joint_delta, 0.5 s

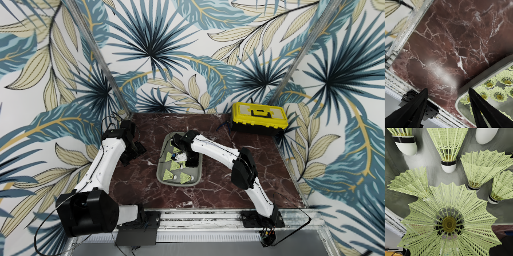R joints 54 133 121 -85 5 -28, 257 33 88, -2 -14 -99, 99 -13 0, 26. L joints 5 81 70 -72 -6 -39, 261 344 159, 12 11 -99, 70 -72 0, 74. Camera -43 58 798, 62 -2 -78, -1 -100 2

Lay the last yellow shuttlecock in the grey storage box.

R496484368613503492486 L500500500500500500501
